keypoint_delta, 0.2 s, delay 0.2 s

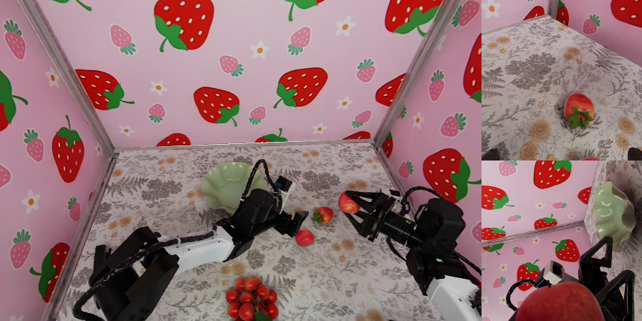R 262 555 350, -71 15 68, -3 97 -24, 51. L 139 650 400, 74 37 57, 65 -18 -73, 91. Camera 804, -1 75 67, 100 2 0

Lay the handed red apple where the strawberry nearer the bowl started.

R417536581475518471479494469 L451468483510451505510470511
